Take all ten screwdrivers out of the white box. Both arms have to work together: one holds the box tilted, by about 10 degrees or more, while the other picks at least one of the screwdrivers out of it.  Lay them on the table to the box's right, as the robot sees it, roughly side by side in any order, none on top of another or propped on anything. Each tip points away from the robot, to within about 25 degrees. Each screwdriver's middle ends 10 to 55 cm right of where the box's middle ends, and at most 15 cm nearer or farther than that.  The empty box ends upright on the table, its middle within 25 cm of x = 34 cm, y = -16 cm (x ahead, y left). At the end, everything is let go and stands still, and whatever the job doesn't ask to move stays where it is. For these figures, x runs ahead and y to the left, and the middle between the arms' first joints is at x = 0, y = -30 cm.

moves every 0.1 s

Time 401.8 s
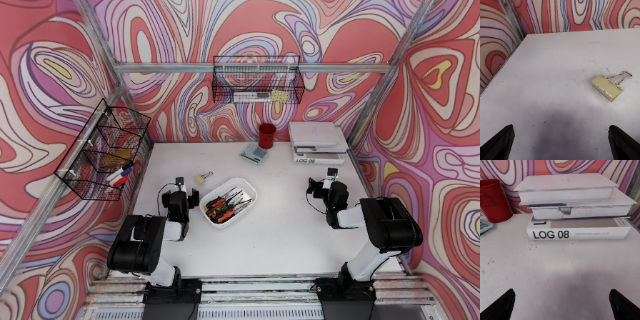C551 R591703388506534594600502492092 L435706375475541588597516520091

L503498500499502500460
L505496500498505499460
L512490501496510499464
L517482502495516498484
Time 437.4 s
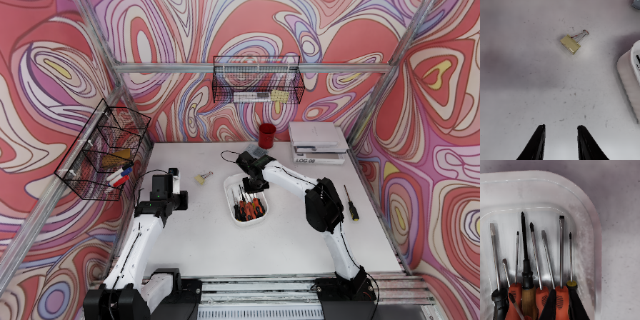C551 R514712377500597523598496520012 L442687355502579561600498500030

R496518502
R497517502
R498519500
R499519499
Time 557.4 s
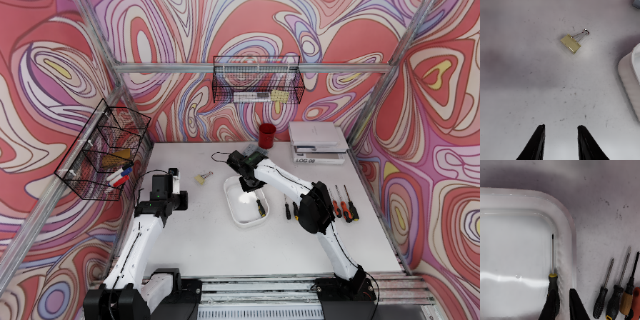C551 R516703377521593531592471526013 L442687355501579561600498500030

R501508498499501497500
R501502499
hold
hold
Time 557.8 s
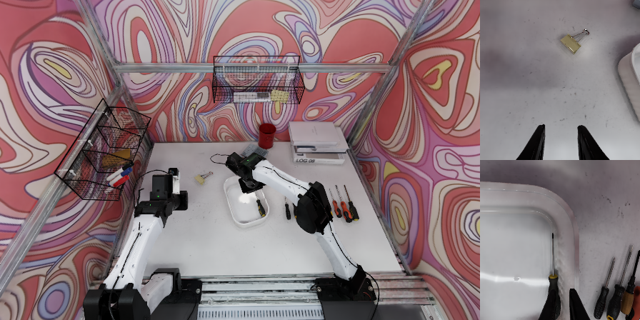C551 R516704377522592531592469525013 L442687355501579561600498500030

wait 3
R498506499
R496513499
R498521499
R501528499
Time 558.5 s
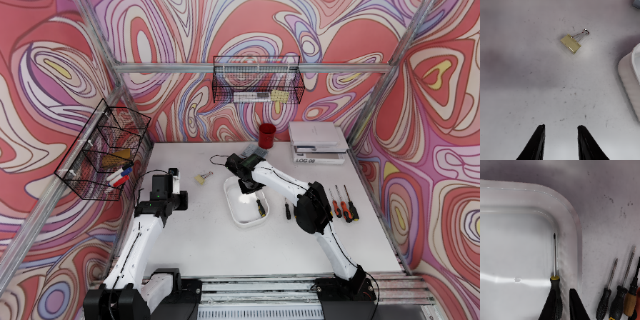C551 R516707377523592531592469525013 L442687355501579561600498500030

R505531500
R505528503
R503524504
R499519505502498502500
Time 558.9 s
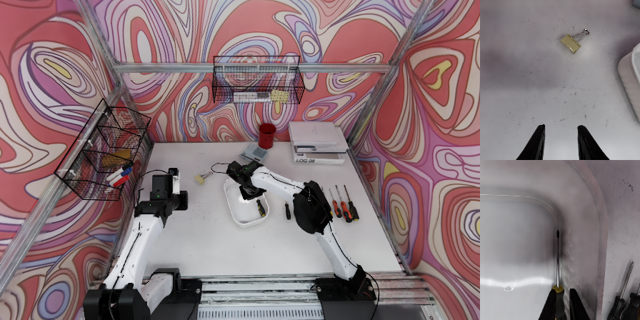C551 R517716375524592529591468526013 L442687355501579561600498500030

R499515505502498502500
R499512505502499502500
R500512503
R501512503
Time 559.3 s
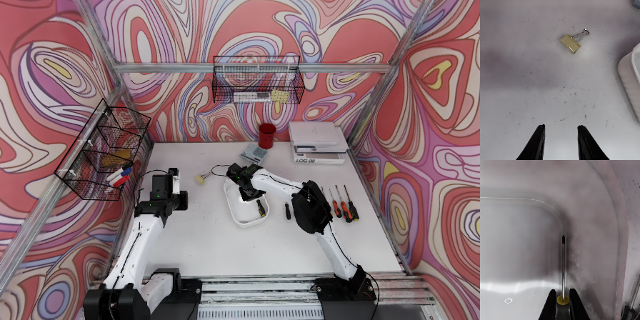C551 R516719376523592531592469525013 L442687355501579561600498500030

R502513502
R503514501
R503515500
R504513500
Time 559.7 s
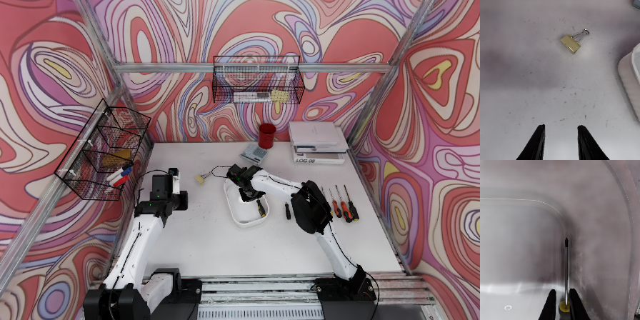C551 R516721376522592532592470525013 L442687355501579561600498500030

R503511500
R504509500
R504509499
R504509499
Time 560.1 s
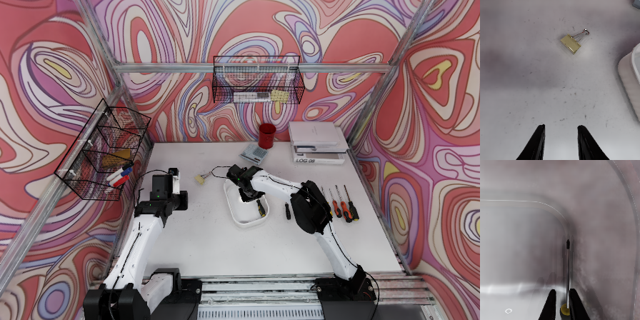C551 R516722376522592532592470525013 L442687355501579561600498500030

R505508499
R504507500
R503504501
R502503501
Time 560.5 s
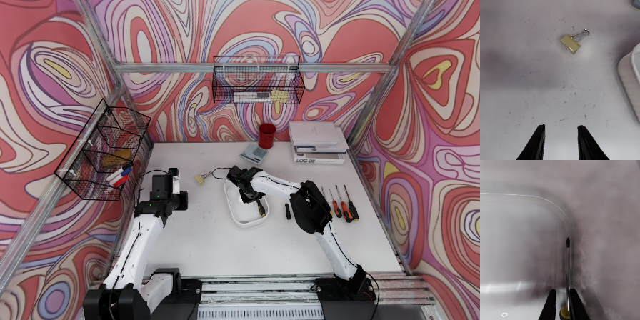C551 R516723376522592532592469526013 L442687355501579561600498500030

R502502501
R502502501
R502502500
hold
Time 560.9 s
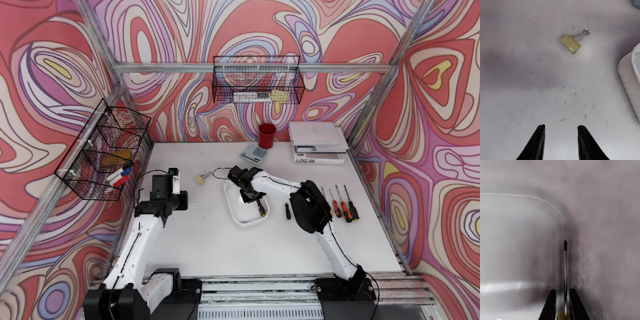C551 R517724377523592531591469526013 L442687355501579561600498500030

hold
hold
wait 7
R499499499500500500487
R499499499500500500487
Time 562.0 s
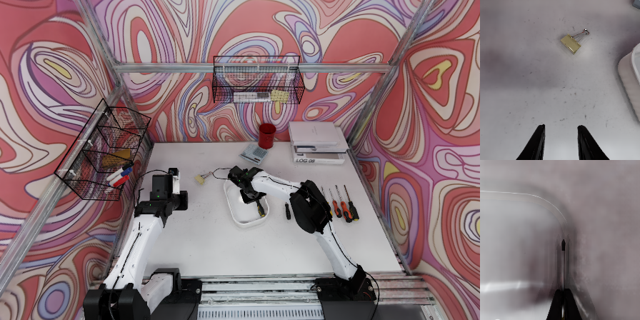C551 R518724376523592531591468526003 L442687355501579561600498500030

R498498499
R498498500
R498494499499500500500
R498491498
R493479499
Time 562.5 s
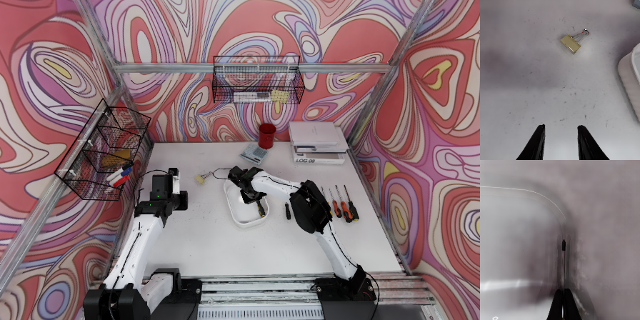C551 R518723376524592530591468526002 L442687355501579561600498500030

R487469502
R484456504501501504498
R484452501500501506498
R489449499499501510498
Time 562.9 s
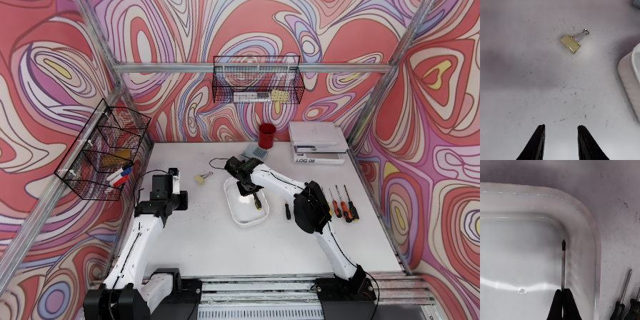C551 R513710379519593533593472526002 L442687355501579561600498500030

R492446500500501515498
R506453502502504517498
R518452507505506520498
R532459510507509518498
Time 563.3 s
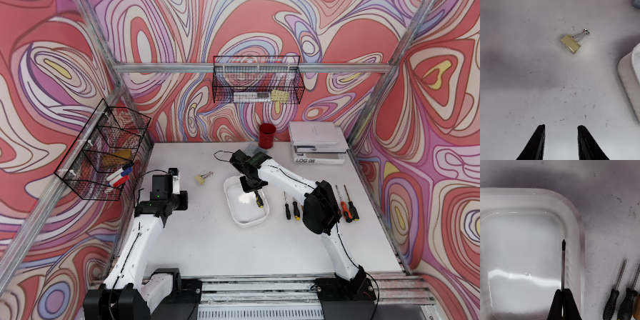C551 R517702377510595530596482523002 L442687355501579561600498500030

R536470513508510516498
R533482512507509513498
R529494510507508512498
R528500511507508512499
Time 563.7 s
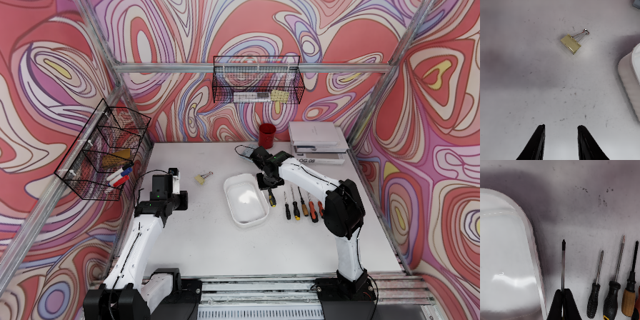C551 R532702377507595529599489513002 L442687355501579561600498500030

R522498512508507512498
R514502513509507511499
R508509513509506511499
R505514511508506510498
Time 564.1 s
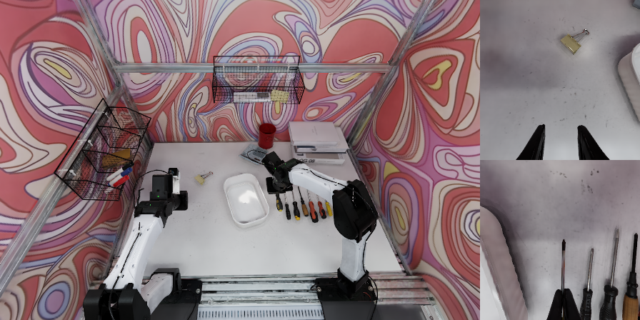C551 R540710376505595529600493506002 L442687355501579561600498500030

R504515510506505508498
R501511511506505507498
R499508510506504506498
R497503510505503506498
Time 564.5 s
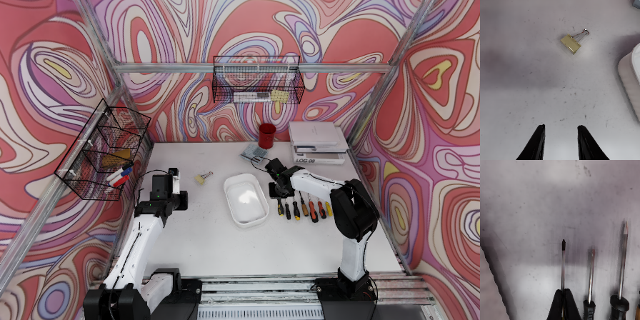C551 R543717375504596529600495503002 L442687355501579561600498500030

R498504508504502505498
R498504508504502504498
R498507506503502503498
R498506506502501503498
